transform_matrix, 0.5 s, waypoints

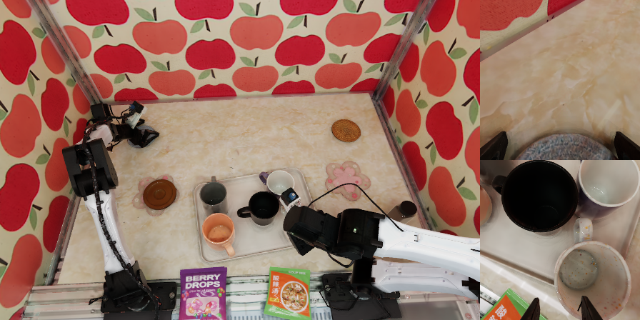R 130 -128 142, 46 23 -86, 52 -85 5, 36. L 598 352 14, 57 -61 -55, -72 -69 2, 92. Camera -135 20 890, 54 -1 -84, -4 -100 -2
right matrix: 0.723 0.520 0.455 0.130 0.470 -0.853 0.228 -0.128 0.507 0.049 -0.861 0.142; gripper: 0.036
left matrix: 0.394 -0.725 0.566 0.598 -0.387 -0.689 -0.613 0.352 0.834 0.022 -0.552 0.014; gripper: 0.092

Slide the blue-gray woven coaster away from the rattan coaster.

right matrix: 0.724 0.519 0.455 0.130 0.469 -0.854 0.227 -0.128 0.506 0.049 -0.861 0.142
left matrix: 0.323 -0.732 0.599 0.603 -0.398 -0.680 -0.616 0.357 0.859 -0.040 -0.511 0.051; gripper: 0.036
